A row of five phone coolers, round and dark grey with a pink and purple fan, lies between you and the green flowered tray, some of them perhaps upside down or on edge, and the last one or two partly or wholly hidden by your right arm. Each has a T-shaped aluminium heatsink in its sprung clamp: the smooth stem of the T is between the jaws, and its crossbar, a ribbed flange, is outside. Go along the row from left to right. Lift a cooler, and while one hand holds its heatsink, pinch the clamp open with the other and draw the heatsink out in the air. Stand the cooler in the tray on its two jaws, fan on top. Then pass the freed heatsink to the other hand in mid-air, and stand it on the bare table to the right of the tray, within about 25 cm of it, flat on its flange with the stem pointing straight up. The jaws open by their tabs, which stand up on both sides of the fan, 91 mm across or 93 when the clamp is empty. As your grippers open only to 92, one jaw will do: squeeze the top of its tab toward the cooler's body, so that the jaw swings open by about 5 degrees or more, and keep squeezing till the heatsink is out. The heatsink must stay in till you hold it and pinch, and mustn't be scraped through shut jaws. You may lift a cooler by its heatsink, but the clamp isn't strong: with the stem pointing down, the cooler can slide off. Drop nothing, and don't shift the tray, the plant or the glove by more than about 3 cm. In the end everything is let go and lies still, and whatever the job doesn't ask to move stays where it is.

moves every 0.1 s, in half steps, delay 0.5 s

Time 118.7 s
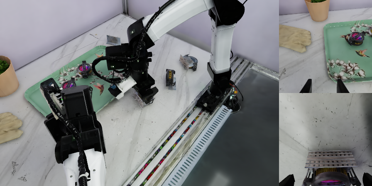C549 R504655380503600502446499584092 L444625336435548559570507571029

R494518500 L512496529511534506500
R497518500 L513492531514536507500
R497518500499500496495 L513490534515536508500
R498518501499500496495 L516490537515538508500
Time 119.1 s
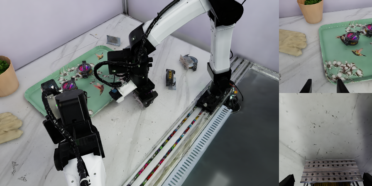C549 R503660380500600502446498584092 L444626338440546566576506565029

R500514500499500496460 L517490535515540508500
R497506500499500498460 L516488534515538508500
R497500500498500501460 L519488534515540508500
R497500500498500501460 L520486535516540510500
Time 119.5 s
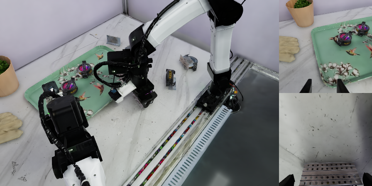C549 R502660380499600502446498584091 L444628340448543574583505555029

R499488498498500501460 L519488534516540510500
R499478498 L519486531516540510500
R499454498 L519484531516540510500
R499430498 L519482531518540511500
